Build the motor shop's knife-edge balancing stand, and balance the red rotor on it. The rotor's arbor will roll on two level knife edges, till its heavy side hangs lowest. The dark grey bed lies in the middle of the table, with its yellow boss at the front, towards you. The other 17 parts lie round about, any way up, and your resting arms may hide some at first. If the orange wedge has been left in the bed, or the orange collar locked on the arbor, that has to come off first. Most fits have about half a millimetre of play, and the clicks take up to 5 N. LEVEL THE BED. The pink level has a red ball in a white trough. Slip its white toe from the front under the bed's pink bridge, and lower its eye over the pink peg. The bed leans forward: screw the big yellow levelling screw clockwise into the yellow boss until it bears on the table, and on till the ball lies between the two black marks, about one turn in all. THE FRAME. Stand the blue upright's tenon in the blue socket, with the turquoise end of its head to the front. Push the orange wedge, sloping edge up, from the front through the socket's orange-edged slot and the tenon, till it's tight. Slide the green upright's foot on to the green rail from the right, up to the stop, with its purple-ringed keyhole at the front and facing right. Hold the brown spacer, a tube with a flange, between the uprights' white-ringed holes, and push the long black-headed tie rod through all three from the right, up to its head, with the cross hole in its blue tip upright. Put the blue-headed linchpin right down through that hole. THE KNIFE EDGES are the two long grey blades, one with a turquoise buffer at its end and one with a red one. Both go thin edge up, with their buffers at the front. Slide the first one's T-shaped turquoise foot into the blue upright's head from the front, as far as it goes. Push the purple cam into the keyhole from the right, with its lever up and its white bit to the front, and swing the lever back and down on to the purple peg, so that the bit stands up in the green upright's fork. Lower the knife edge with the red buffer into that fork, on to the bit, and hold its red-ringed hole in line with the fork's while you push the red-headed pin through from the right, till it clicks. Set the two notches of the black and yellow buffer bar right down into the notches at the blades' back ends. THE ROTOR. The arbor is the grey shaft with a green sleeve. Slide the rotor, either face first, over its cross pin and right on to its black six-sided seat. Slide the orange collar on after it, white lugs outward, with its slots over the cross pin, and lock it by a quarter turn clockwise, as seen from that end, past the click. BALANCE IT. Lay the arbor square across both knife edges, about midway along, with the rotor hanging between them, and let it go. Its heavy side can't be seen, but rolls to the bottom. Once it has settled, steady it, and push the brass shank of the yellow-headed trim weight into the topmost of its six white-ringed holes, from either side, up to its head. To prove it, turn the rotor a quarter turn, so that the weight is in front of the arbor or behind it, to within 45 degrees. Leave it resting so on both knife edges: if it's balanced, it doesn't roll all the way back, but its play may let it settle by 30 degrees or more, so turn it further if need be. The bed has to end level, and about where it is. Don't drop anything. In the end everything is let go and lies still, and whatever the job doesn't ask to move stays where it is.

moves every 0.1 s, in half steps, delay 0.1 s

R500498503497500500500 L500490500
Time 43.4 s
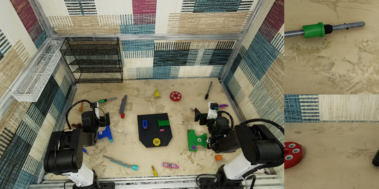C549 R589688386495516599600502504094 L435699386504546589600493499095

R500494507 L500480500
R502484514491500499500 L504454495496498502500
R502466521490502500500 L504422495
R503454520487502498500 L504394488499496504500
R503460512480502498500 L506388477496498505500
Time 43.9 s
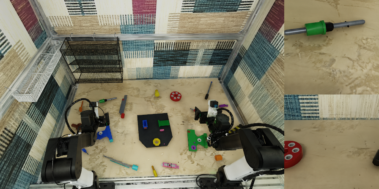C549 R589685388495520598600502504094 L435694385502548588600494501095

R504474498471502499500 L508400454488498503500
R505478486467502498500 L508412437483498503500
R505476472467502498500 L510424418480498503500
R507474463467502498500 L511430407479498505500
R507472449467502498500 L509440398479496505500
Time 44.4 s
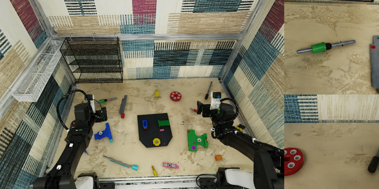C549 R590674388496529595600502503094 L436672376500548588600496502095

R507470439467502498500 L508446397481496506500
R508470424467502498500 L505462405482498504500
R509470415465502497500 L502472412483498503500
R509478405468502497500 L499484433486498502500
R510484401468502497500 L500486448490498503500
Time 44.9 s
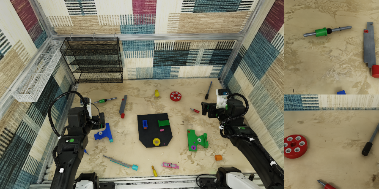C549 R590663376497542591600501503094 L438661359498554584600499503095

R509494405470502498500 L502488467493500503500
R508498414472502497500 L502486480
R506502433477502498500 L501480488
R504504446481502499500 L502478494
R504502464487502498500 L501474498506500502500
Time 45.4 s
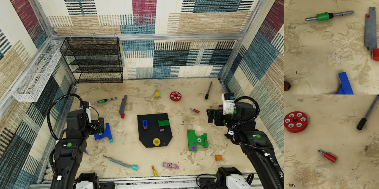C549 R591660362498554584600501502094 L438663353497560580600500504095

R503498475493502500500 L500472500507500500500
R502494487 L502472501507500500500
R500490493 L502474501507500500500
R501488496 L502486501
R500486497
